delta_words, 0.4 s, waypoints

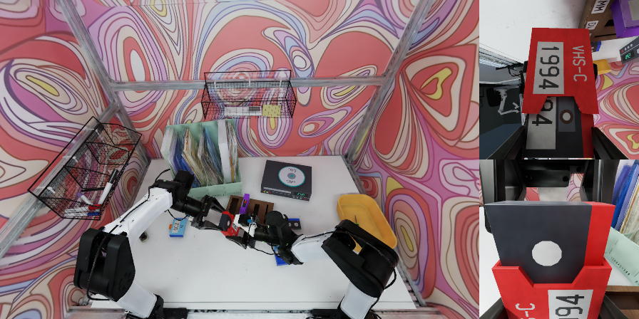R -51 723 354, -93 22 30, 27 -13 95, 66. L -87 658 355, 84 52 -14, 25 -14 96, 59. Camera 843, -2 71 70, 100 3 0

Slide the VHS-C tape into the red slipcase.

R down 2 near 1 ccw 1 close 41 L down 9 away 2 tipright 1 close 40
